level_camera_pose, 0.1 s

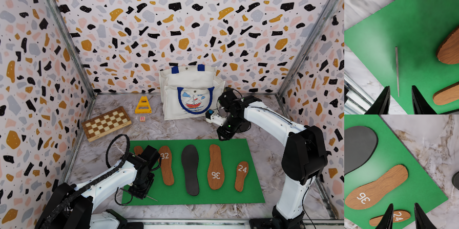R 226 757 498, -12 99 10, 65 0 76, 30. L -119 832 284, 1 100 1, 40 -2 92, 30. Camera 883, 0 77 64, 100 1 0
R556689375488599510565500576030 L470708321501600501540498592030

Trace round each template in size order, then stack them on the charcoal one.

R556689374489599508565501576030 L470708321500600500540500592030
